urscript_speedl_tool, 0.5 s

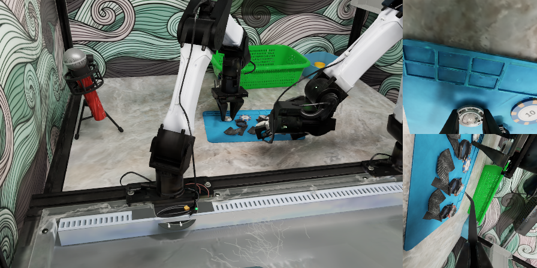R 242 462 897, -16 35 92, -36 -89 28, 8. L 93 539 1023, -2 100 -4, 96 3 27, 27. Camera 557, 1 51 86, 100 -2 0

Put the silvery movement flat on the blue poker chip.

speedl(in_tool([0.000, 0.000, 0.000, 0.00, 0.00, 0.00]), a=5) # right
rq_move(255) # right
speedl(in_tool([-0.003, 0.103, -0.001, -0.01, 0.01, 0.01]), a=5) # left
rq_move(193) # left
